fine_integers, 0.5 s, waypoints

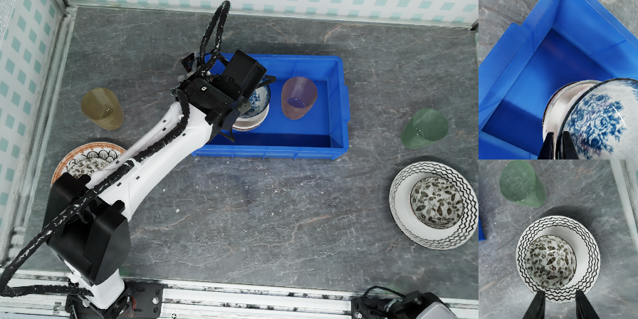R 230 -440 202, 46 12 -88, -25 -94 -25, 27. L 413 103 131, 48 6 -88, 56 -79 25, 5. Camera 74 53 846, 29 1 -96, 7 -100 1
22987,-43995,20213,-28371,4491,-6638,2733,41286,10267,13147,27818,9657,7340,475

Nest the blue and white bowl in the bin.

22986,-43983,20215,-28365,4481,-6647,2802,40923,10440,10261,28116,9787,7143,0
